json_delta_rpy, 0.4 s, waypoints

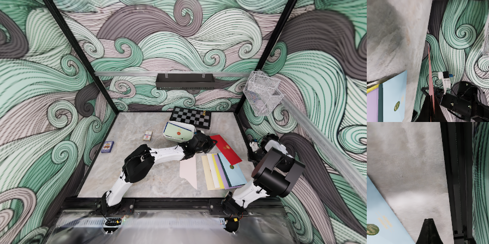R 249 -506 52, 11 -1 -99, -19 -98 -1, 0. L 331 -270 143, 43 -84 -35, 18 -30 94, 2. Camera -59 -63 801, 65 0 -76, 0 -100 0

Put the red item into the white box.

{"right": {"position": {"x": 5.1, "y": -4.6, "z": 10.6}, "rotation": {"roll": -1.2, "pitch": -1.8, "yaw": -1.7}}, "left": {"position": {"x": 49.0, "y": 154.1, "z": 46.5}, "rotation": {"roll": 13.4, "pitch": 0.0, "yaw": 23.3}, "grip": 0.00}}
